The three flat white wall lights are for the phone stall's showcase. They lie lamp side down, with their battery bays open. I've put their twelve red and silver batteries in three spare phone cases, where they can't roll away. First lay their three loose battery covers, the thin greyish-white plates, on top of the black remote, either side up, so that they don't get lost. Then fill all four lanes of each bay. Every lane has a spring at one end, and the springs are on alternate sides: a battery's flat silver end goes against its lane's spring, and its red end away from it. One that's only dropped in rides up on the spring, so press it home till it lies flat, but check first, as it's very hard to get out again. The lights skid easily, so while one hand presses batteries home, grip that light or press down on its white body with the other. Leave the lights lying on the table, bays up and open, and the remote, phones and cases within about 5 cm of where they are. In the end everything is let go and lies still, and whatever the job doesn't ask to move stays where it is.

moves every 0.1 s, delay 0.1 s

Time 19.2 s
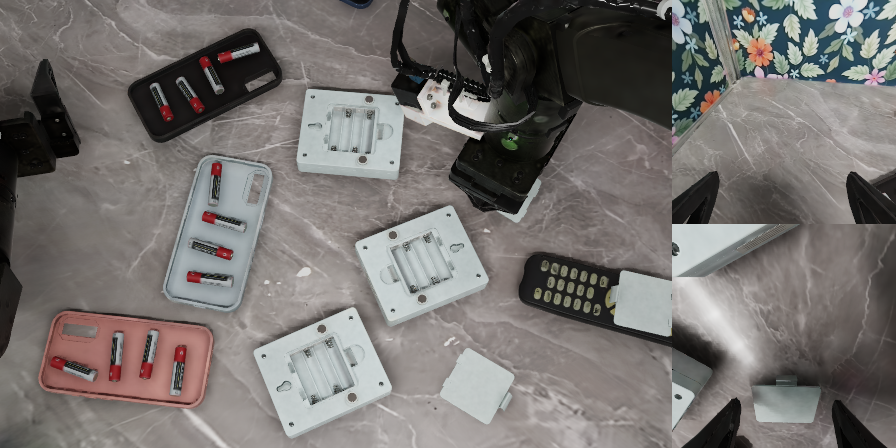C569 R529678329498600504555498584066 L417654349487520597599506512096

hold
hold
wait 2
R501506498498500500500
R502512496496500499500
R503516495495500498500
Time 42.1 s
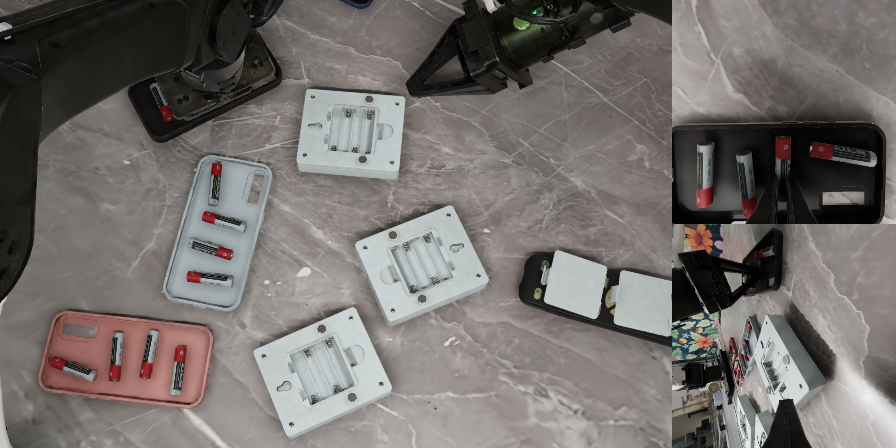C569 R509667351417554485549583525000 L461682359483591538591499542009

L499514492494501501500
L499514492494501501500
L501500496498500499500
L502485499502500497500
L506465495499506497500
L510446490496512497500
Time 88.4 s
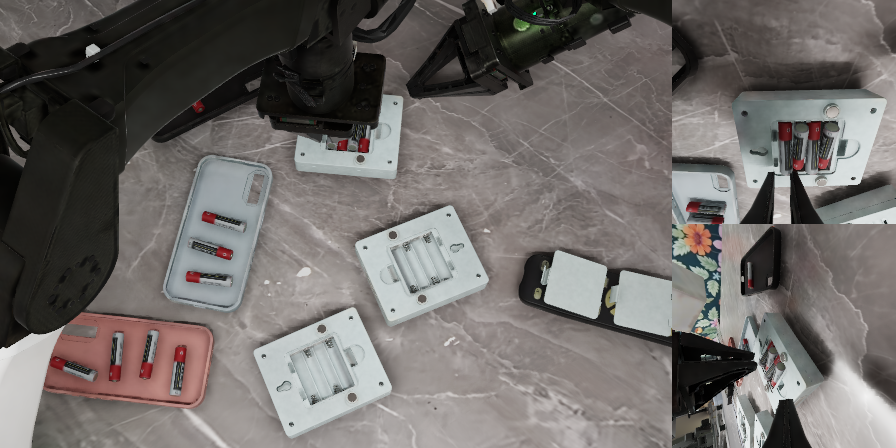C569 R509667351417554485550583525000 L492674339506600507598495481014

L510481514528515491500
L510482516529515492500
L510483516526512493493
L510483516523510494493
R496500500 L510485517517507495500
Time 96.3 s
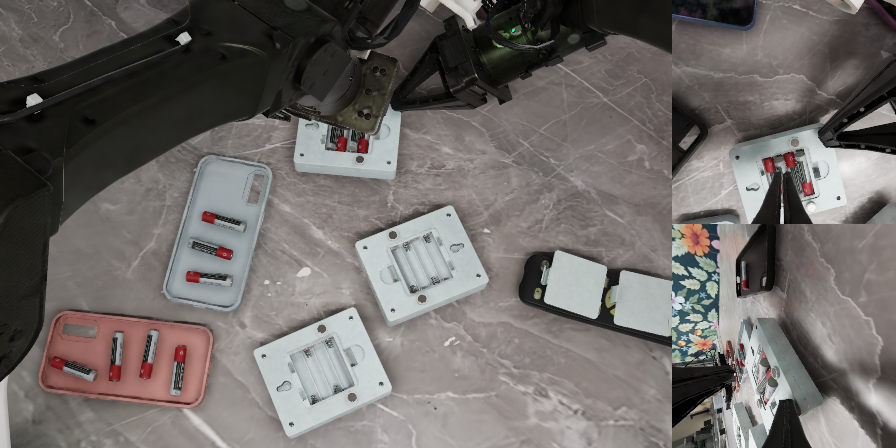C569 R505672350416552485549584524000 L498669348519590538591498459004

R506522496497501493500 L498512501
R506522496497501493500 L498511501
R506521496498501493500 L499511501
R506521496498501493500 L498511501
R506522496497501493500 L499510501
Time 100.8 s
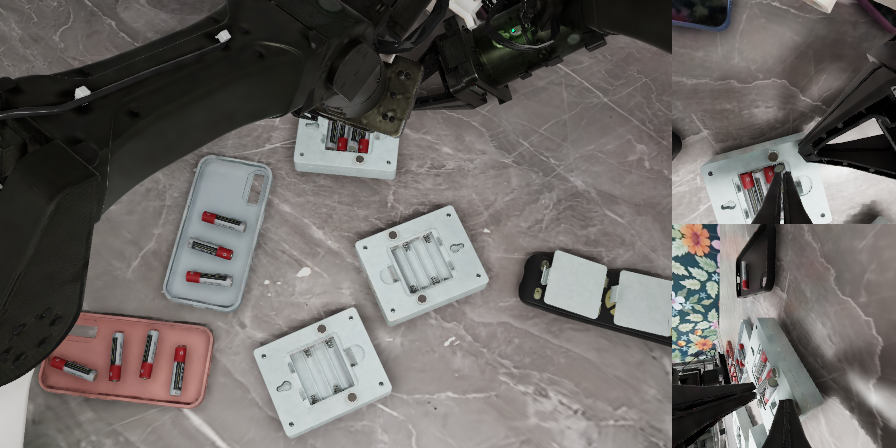C569 R505672350416552485548584524000 L504671348520591536591497458004

R506521496497501493500 L498504497
R506521496497501493500 L498503497
R506521496498501493500 L499503498
R506521496498501493500 L499502498
R506521496497501492500 L499502499
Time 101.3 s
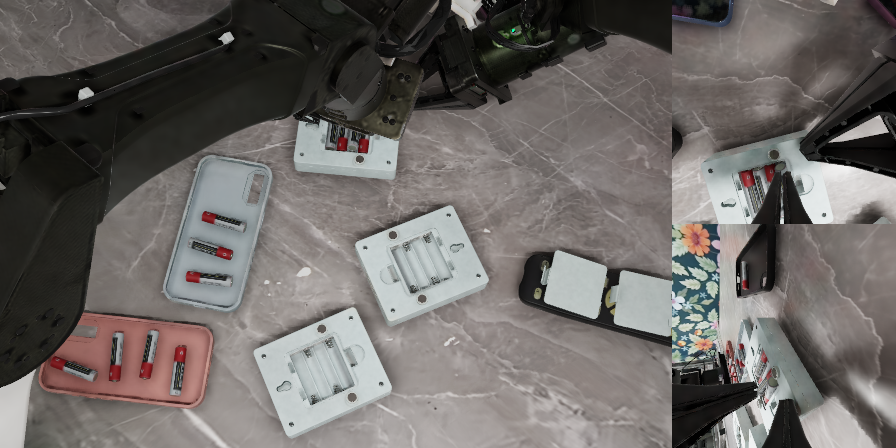C569 R505672350416552485548584524000 L503672347518591536591498459004

R506521496498501492500 L499502499
R506522496497501493500 L499502499
R506521496497501493500 L499502499
R506521496498501492500
R506521496497501493500
R506521496497501493500
R506521496497501492500
R506521496498501493500 L499510498498500501500
R506521496498501493500 L498521497496500503500
R506521496497501493500 L493532490492500505500
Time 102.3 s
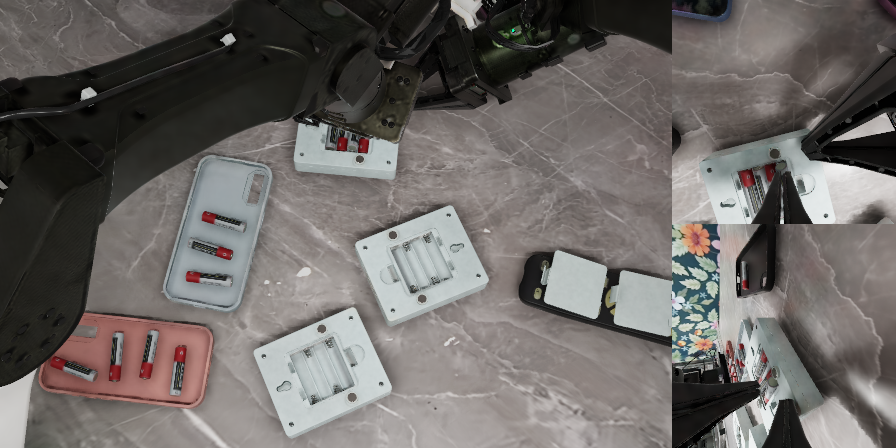C569 R505672350416552485548584524000 L503673347517592535591499459004

R506522496497501492500 L489537484489500507500
R506521496497501492500 L484542478486500509500
R506521496498501493500 L480551473483500511500
R506521496498501493500 L480549472483500511500
R506521496498501492500 L480549471483500511500
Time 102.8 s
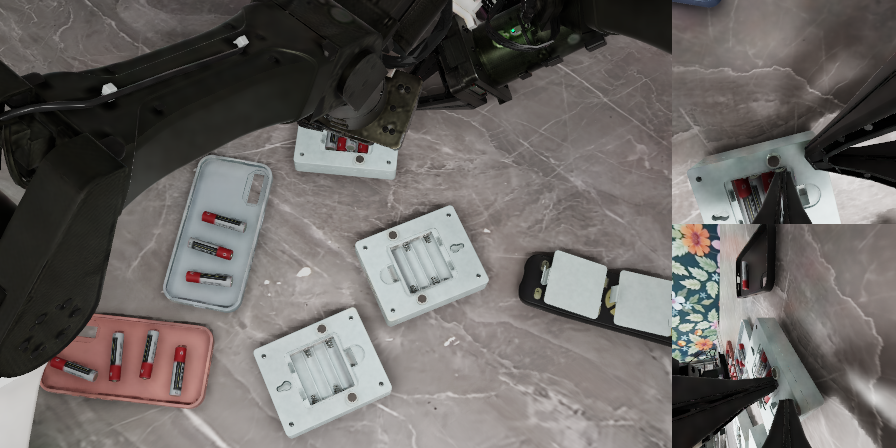C569 R505672350416552485548584524000 L503676347516593534591500459004

R506521496497501492500 L486535478488500508500
R506521496497501492500 L491521486493500504500
R506520496497500493500 L495508494497500501500
R506520496498501493500 L500496500500500498500
R505520497498500493500 L501482501503500496500
R506520497498501493500 L503467503506500494500
R506520496497501493500 L499468494505500494500
R506520496498500493500 L496469488505500495500
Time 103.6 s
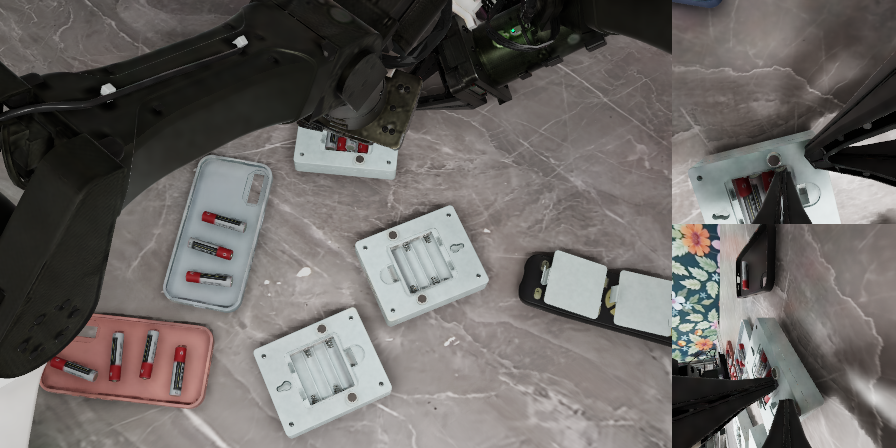C569 R505672350416552485548584524000 L502676346516593534591499459004

R506520496497501493500 L495473485505500495500
R506520496498501493500 L499475488505500494500
R506520496498501493500 L502477495505500494500
R506520496497501493500 L504481501505500495500
R506520496497500493500 L506484504505500495500
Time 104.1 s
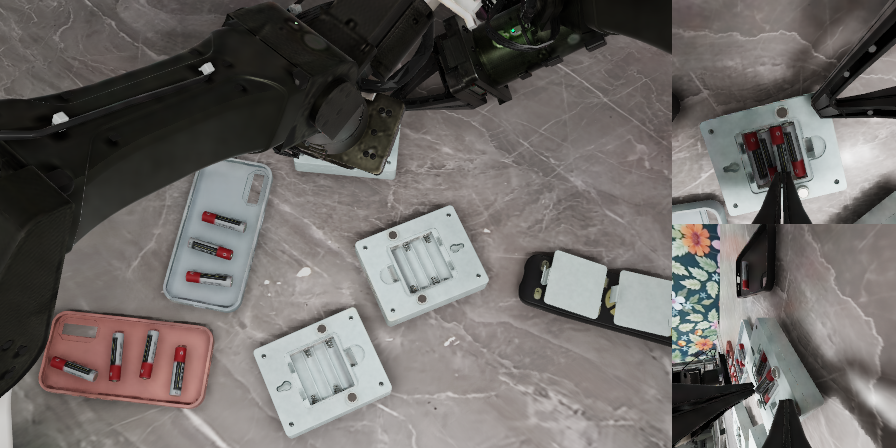C569 R505672350416552485548584524000 L498674340516593533591499458004

R506520496497500493500 L505487504504500496500
R506520496498501493500 L505489504503500497500
R506520497498501493500 L505492503502500497500
R506520497498501493500 L504493503502500497500
R506520496498501493500 L504493503502500497500
R506520496498501493500 L504493503502500497500
R506520496498501493500 L504493503502500497500
R506520496498501493500 L504493503502500497500
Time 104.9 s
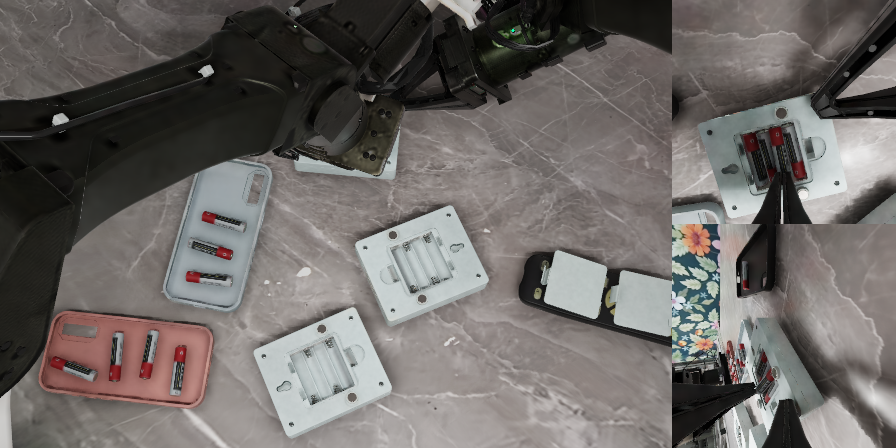C569 R505672350416552485548584523000 L499674340516593534591499458004

R506520496498501493500 L504493502
R506521496498501493500 L503493502
R506520496498501493500 L503494501
R506520496498501493500 L502494501
R506520496498501493500 L502494500
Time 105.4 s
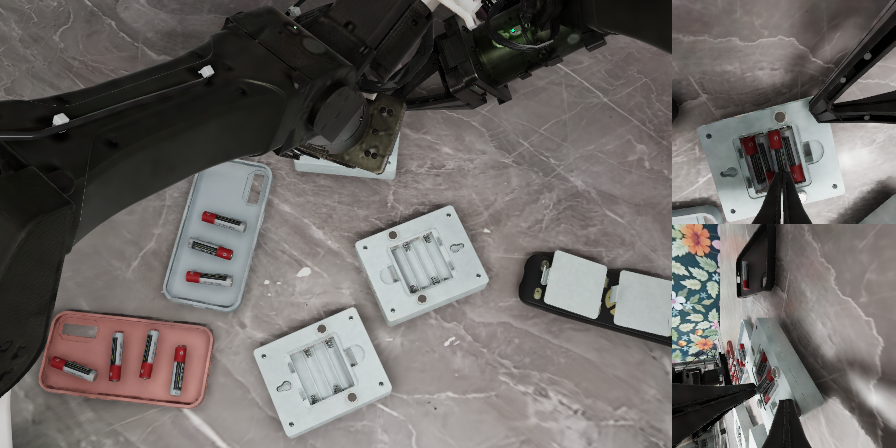C569 R505672350416552485548584523000 L499674340517592535591499459004

R506520496498501493500 L502494500
R506521496498501493500 L501495500
R506520496498501493500 L501496500
R506520496498501493500 L500498500
R506520496498501493500
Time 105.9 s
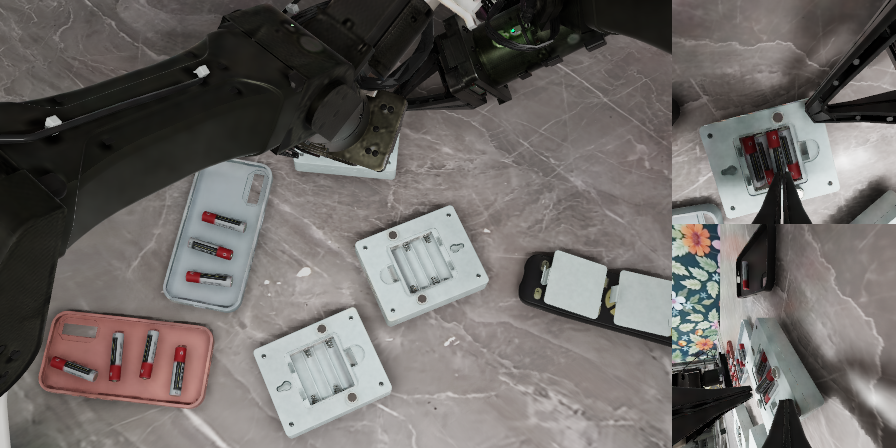C569 R505672350416552485548584523000 L500673341519592535591497459004

R506520496498501493500
R506520496498501493500
R506520496498501493500 L499510498498500502500
R506520496498501493500 L497520497496500504500
R506520496498501493500 L492531489492500507500
R506520496498501493500 L486543482488500510500
R506520496498501493500 L481551476485500512500
R506520496498501493500 L478555471483500514500
R506520496498501493500 L478552471483501513500
R506521496498501493500 L477552470483501514500
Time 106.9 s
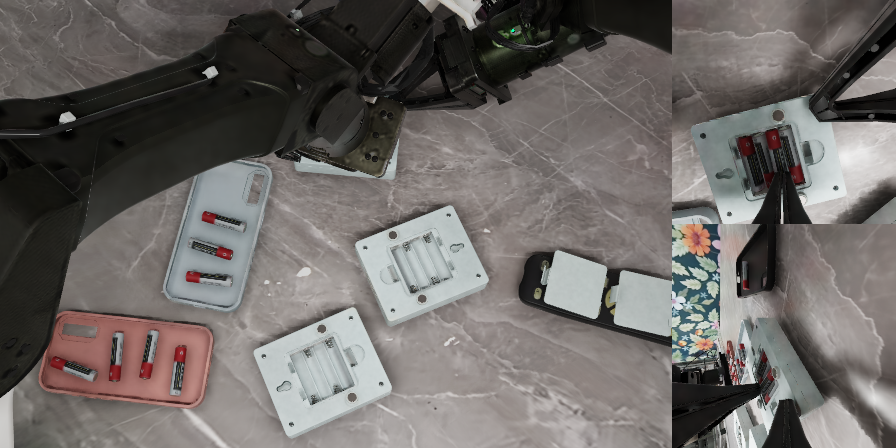C569 R505672350416552485548584523000 L499676340517593533591498459004

R506521496498501493500 L483534479488500510500
R506520496498501493500 L489521488493500506500
R506520496498501493500 L495508495497500503500
R506520496498501493500 L501496502501500500500
R506520496498501493500 L502482504504500498500
R506520496498501493500 L503469506506500495500
R506520496498501493500 L500471505505500497500
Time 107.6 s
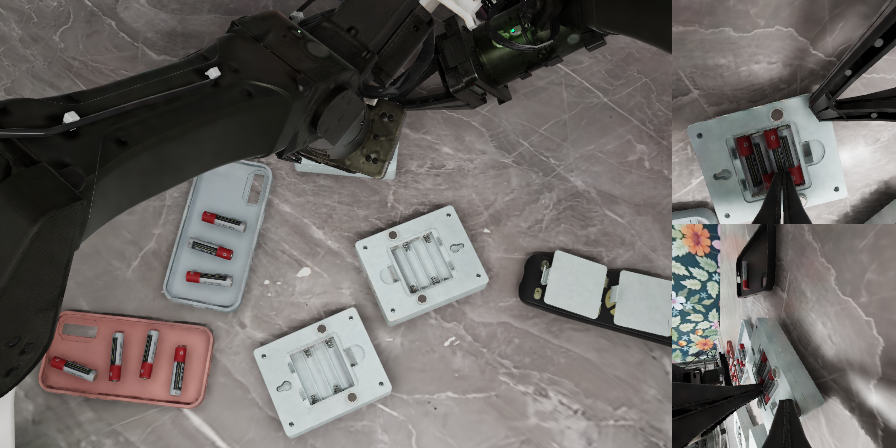C569 R505672350416552485548584523000 L499675340518592534591498459004

R506520496498501493500 L496480502502500499500
R506520496498501493500 L492494499498500503500
R506520496498501493500 L489502497496500505500
R506520496498501493500 L489502498496500505500
R506520496498501493500 L492500501497500503500
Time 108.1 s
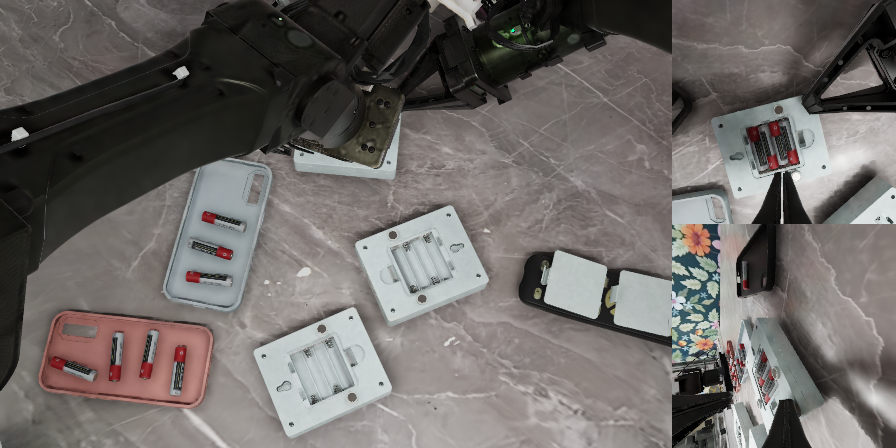C569 R505672350416552485548584523000 L499668339519591536591497459004

R506520496498501493500 L494499503
R506520496498501493500 L497498504
R506520496498501493500 L498497505
R506520496498501493500 L499497505
R506520496498501493500 L499497505
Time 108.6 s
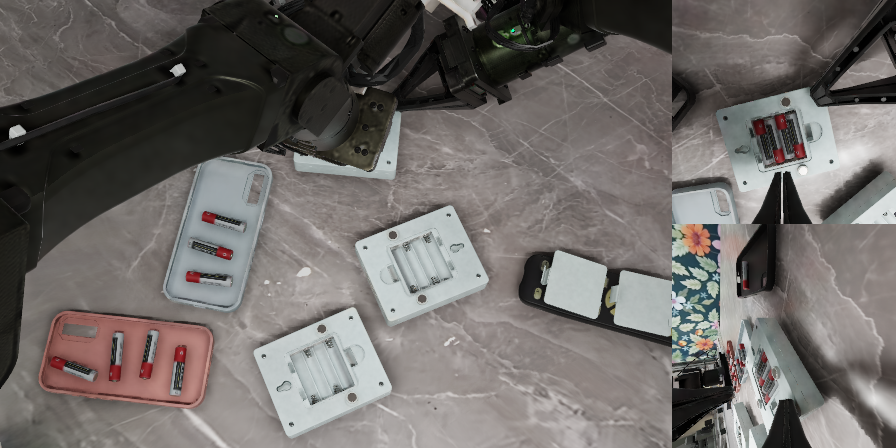C569 R505672350416552485548584523000 L497669338518592534591498459004

R506520496498501493500 L499498504
R506520496498501493500 L499501502
R506520496498501493500 L499503500
R506520496498501493500 L499503500
R506520496498501493500 L500504500
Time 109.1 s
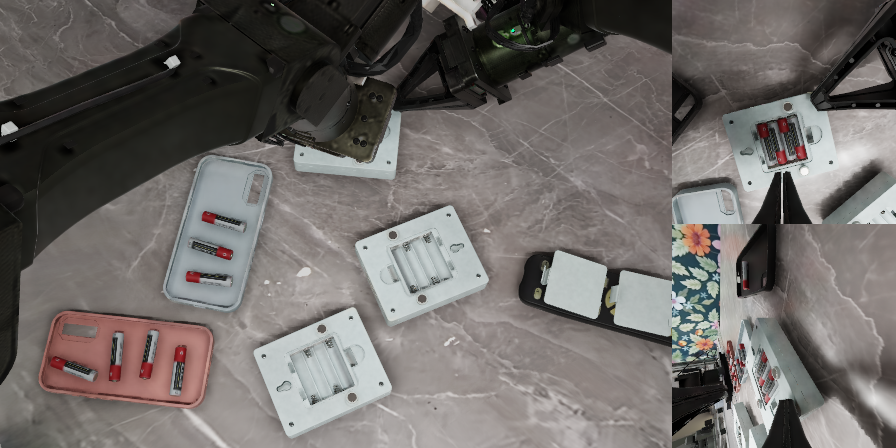C569 R505672350416552485548584523000 L497667340518592534591498459004

R506520496498501493500 L500504500
R506520496498501493500 L500504500
R506520496498501493500 L500504500
R506520496498501493500 L500504500
R506520496498501493500 L500503500
R506520496498501493500 L500502500
R506521496498501493500
R506520496498501493500
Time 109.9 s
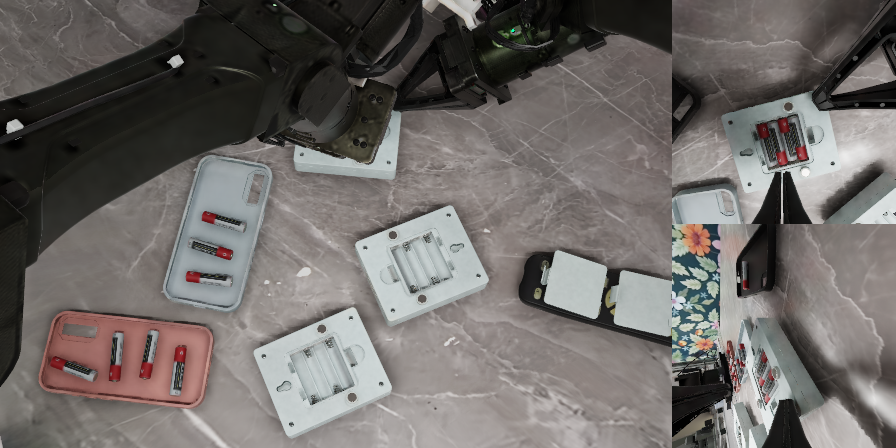C569 R505672350416552485548584523000 L497668340517593534591498458004

R506520496498501493500
R503506498499500496500 L491493490498498500500
R500492500500500500500 L483486481496497500500
R504483499 L473487469494496501517
R507475498 L466487461493495500517
R510468496 L466490459493494500510
R510467483 L466494460493494500500
R510465473504501501500 L467497459493494500500
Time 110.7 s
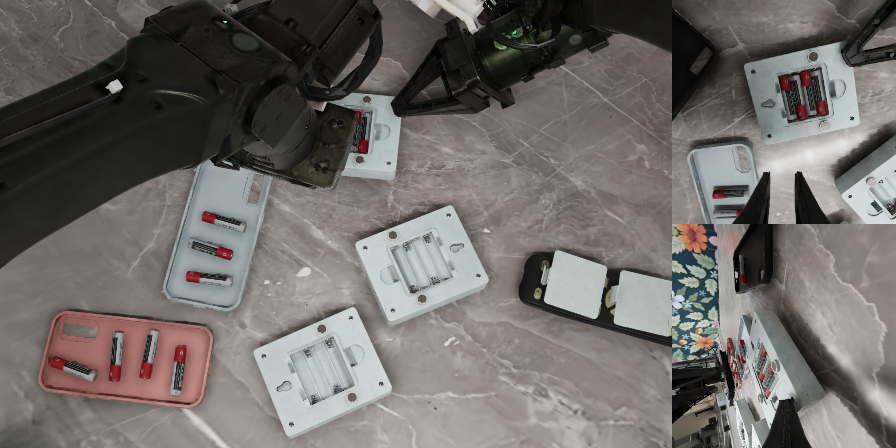C569 R506672347417554483550584521000 L487666330515595528593497462020

R509463467505501503500 L467498459492494500500
R504464468507501504500 L467498459492494500500
R500468471509501505500 L467498459493494500500
R499473471509502505500 L467499458492495501500
R496475468508501506500 L466500457492495501500
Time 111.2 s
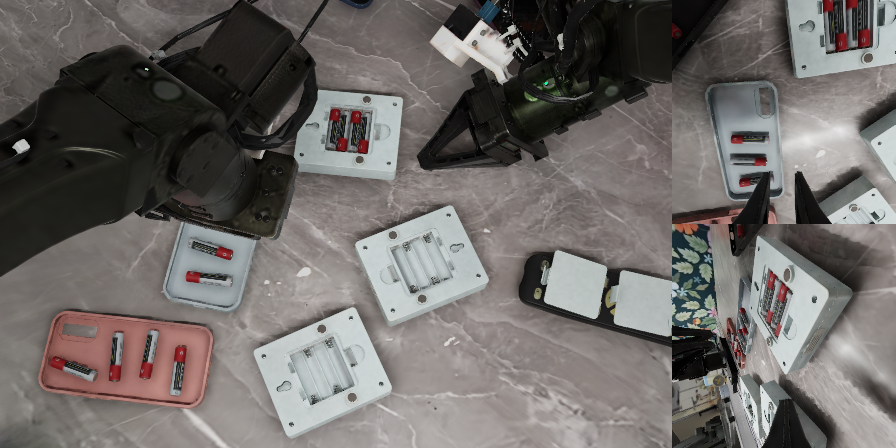C569 R512669331419556482554583517000 L475666317512597521595495469020

R495475469509501506500 L466500458492495501500
R495475471509501506500 L466502457491495502500
R495476471509501506500 L467505457491494502500
R495477470509501506500 L468508458491494502500
R495478471508501506500 L469510459491495502500
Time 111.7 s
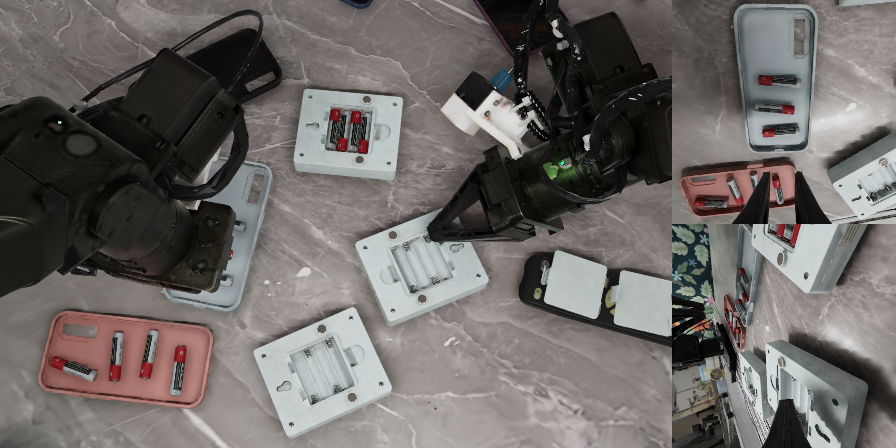C569 R513669313420557483555582517000 L463665304511598515596493474020

R495479474508501506500 L475515466491495502500
R494479481508502507500 L482519473492496502500
R494480485507502507500 L486521478493497502500
R494481489507501507500 L489520483494497501500
R493480495507501506500 L492515487496497501500
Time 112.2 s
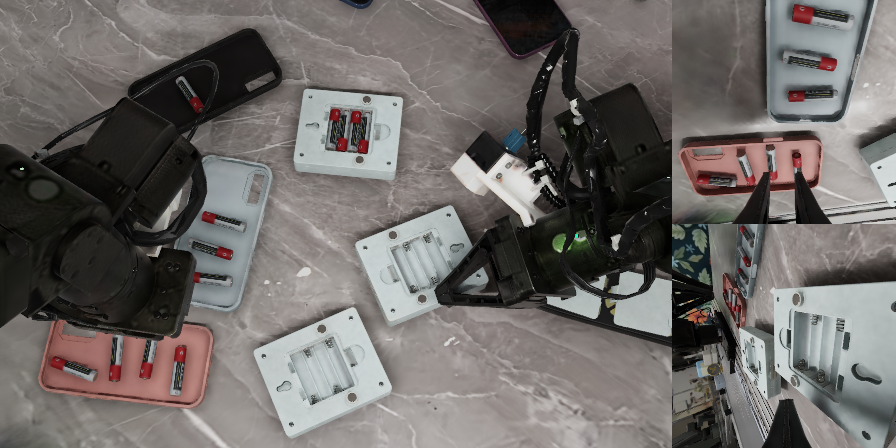C569 R514668299420557485555582518000 L455671295508599507598494479020

R493481497507500506500 L494514490497498501500
R493481498506500506500 L495514490497498501500
R494482497506500506500 L494515489496498501500
R494482497505500506500 L494515488496498501500
R494482497506499506500 L494515489496497501500
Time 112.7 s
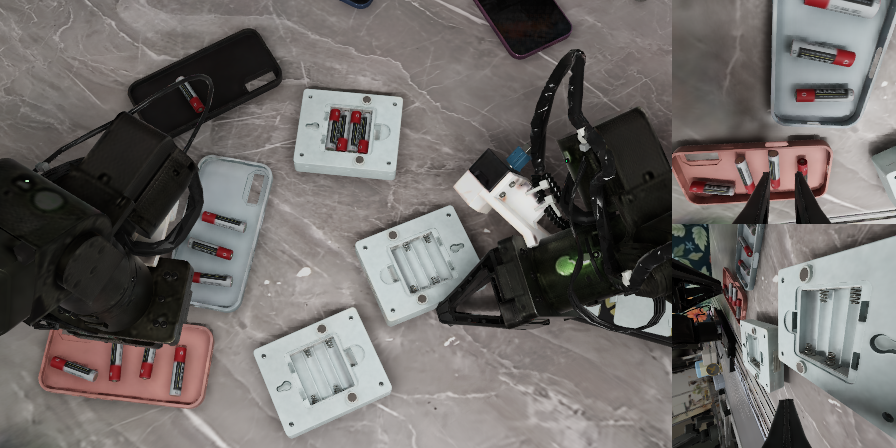C569 R514668296419558487555581518000 L455674295508600506598494481020

R493482497506499506500 L494515489496498502500
R494482499506499506500 L495513489496498502500
R494483501506499506500 L495510490496498501500
R493482504506500507500 L495507490497498501500
R493483504506499507500 L495506490497498501500
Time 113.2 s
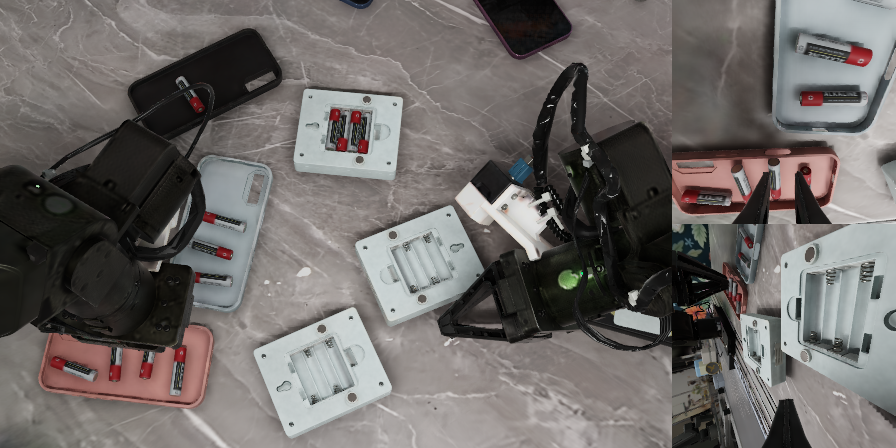C569 R514668293420558487556581518000 L454677294507600505598494482020

R493482504505499506500 L494506489496499502500
R493482505506499506500 L494506488496499502500
R494484504505499506500 L495505490497499501500
R495488503503499505500 L497503493
R496493501501499503500 L498501496
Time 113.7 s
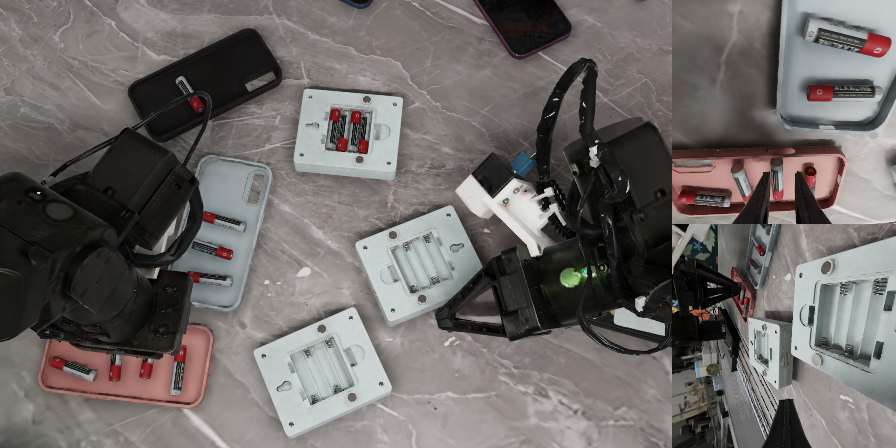C569 R513665294418556490553582522000 L453679292507600503598494483020

R497495499 L500499499
R498496499
R499497500
R499498501
R499498501
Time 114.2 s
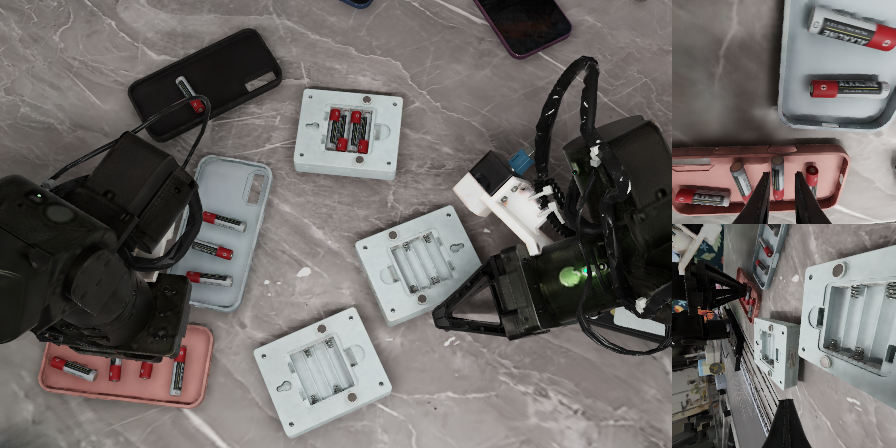C569 R512664294417555489551583522000 L453679292507600503598494484020

R500499502
R500499502
hold
hold
hold
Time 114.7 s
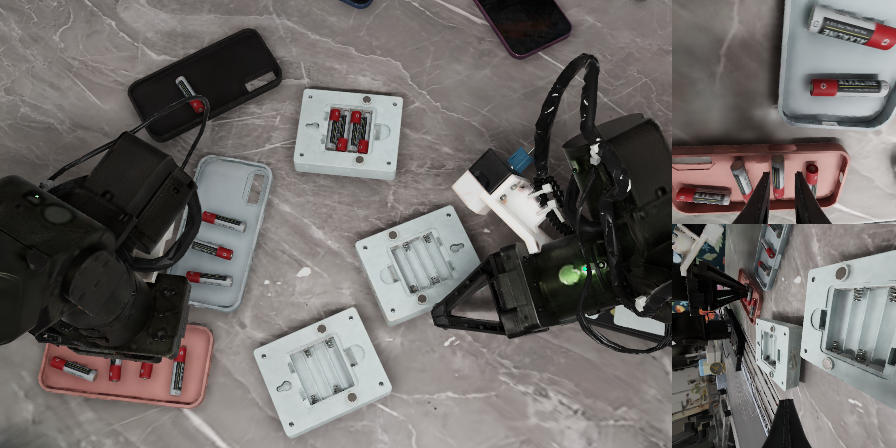C569 R512663294417554489551583522000 L453679292507600503598494484020

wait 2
L499505498497500502500
L498510496494500504500
L497514495491500505500
L497515496491500506500
L499512499493500504500
L501509503495500503500
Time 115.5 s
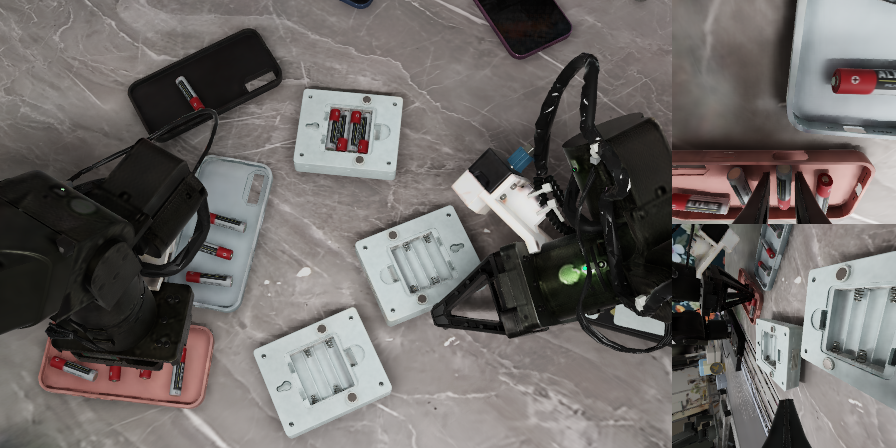C569 R512663294417554489551583522000 L452683289502600494599497484020

L501508503497500502486
L500508502498500501486
L499508501499500502493
L498508502
L498508502
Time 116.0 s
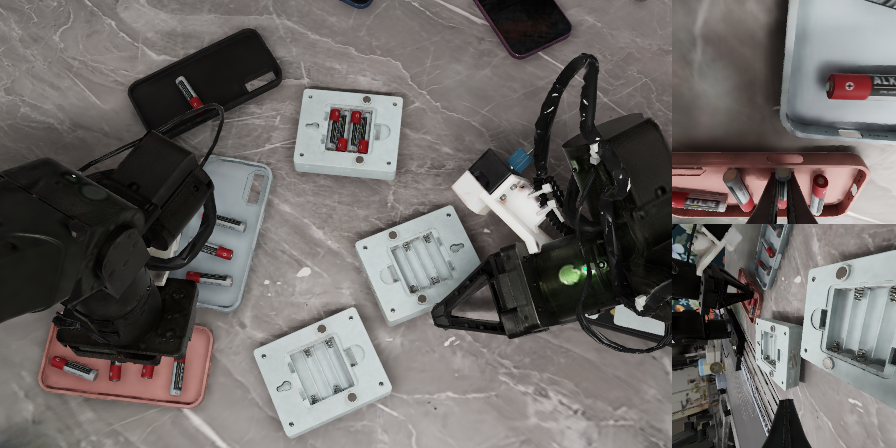C569 R512663294417554489551583523000 L452683289501600492599497484009

L498508502
L500498505506500498500
L502488508512500495500
L505475507514497494500
L507464507514494495500
L515459501510488499500
L522455496507483501500
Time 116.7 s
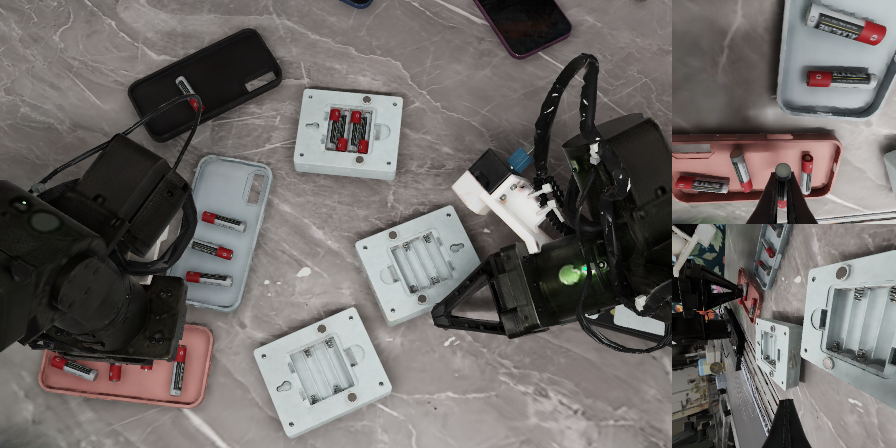C569 R512663294417554489551583523000 L454675291509599505599492487009

L533465497506480502500
L536478498505478502500
L534491499504478503500
L536497501504478503500
L541497504506478501500
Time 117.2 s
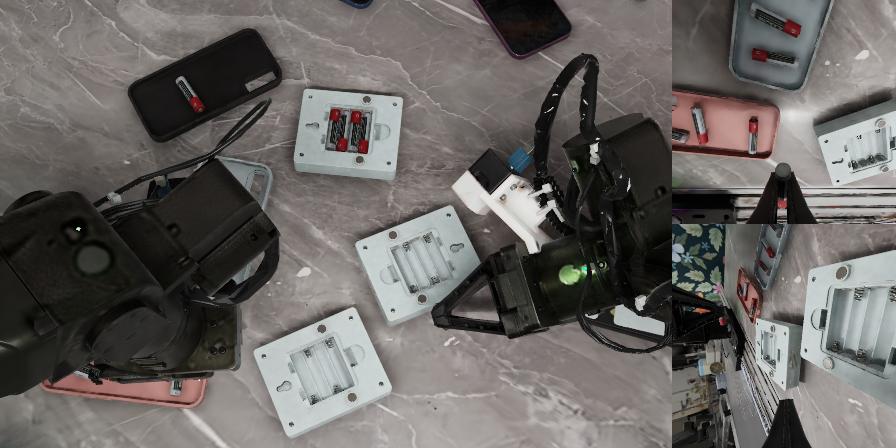C569 R512663294417554489551583523000 L467666286507599510600493503009

L543497506508479500500
L541499507508481499500
L536501508508482498500
L531502509507485498500
L526502509507487498500
